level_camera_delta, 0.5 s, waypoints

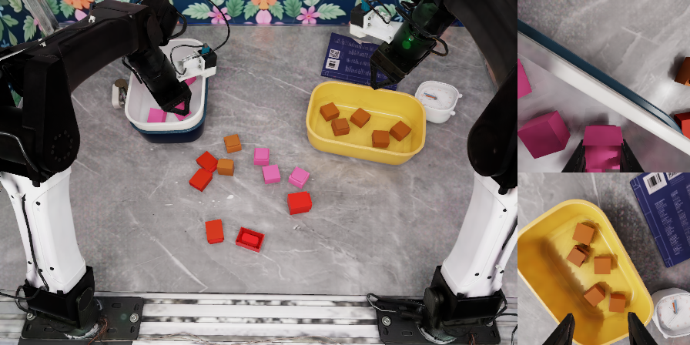R 236 541 508, -17 97 15, 70 1 72, 49. L -174 633 513, 17 98 10, 55 -1 -84, 31. Camera 701, -1 88 48, 100 1 0

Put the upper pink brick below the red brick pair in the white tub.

R500500500500500500501 L503501504502500497469
